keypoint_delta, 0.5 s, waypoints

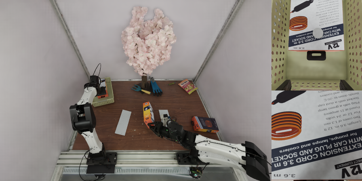R 84 726 288, -78 40 48, 38 91 -16, 39. L -327 743 595, -14 85 51, 97 0 26, 68. Camera 887, -2 77 64, 100 2 0

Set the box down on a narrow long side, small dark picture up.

R501501498498501493493493495 L665433410559486493538520505
